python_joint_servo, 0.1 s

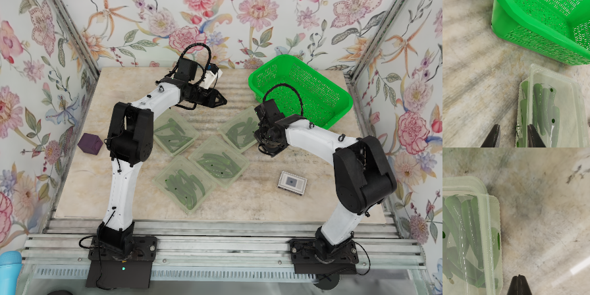R joints 28 99 64 -33 8 80, 350 -145 70, 38 4 -92, -74 -58 -33, 2. L joints -19 135 109 -25 42 -2, 509 11 108, 22 -78 -58, -62 -58 53, 24. Camera -148 13 885, 51 0 -86, 1 -100 1
right.servo_j([0.480, 1.736, 1.118, -0.583, 0.132, 1.394])
right.gripper.move(0.002)
left.servo_j([-0.333, 2.357, 1.899, -0.434, 0.739, -0.029])
left.gripper.move(0.024)

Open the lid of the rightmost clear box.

left.servo_j([-0.345, 2.427, 2.013, -0.517, 0.792, -0.030])
